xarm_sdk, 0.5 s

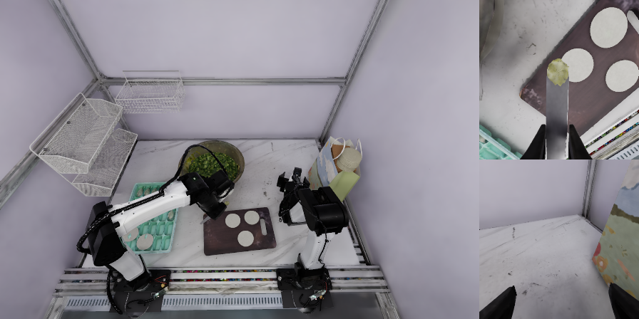R 412 -328 83, 92 -33 -19, -33 -94 2, 93. L 212 28 140, 14 -14 -98, -67 -74 1, 19. Camera -131 -60 876, 64 -1 -77, -1 -100 0
right.set_servo_cartesian([412.4, -327.9, 83.1, 172.7, -78.8, -12.2])
right.set_gripper_position(850)
left.set_servo_cartesian([212.3, 28.0, 139.6, 179.5, -11.4, -42.1])
left.set_gripper_position(170)

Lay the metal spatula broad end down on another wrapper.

right.set_servo_cartesian([412.5, -327.9, 83.1, 172.9, -78.9, -12.4])
left.set_servo_cartesian([192.4, 12.0, 92.1, 179.9, -20.2, -39.7])
left.set_gripper_position(134)
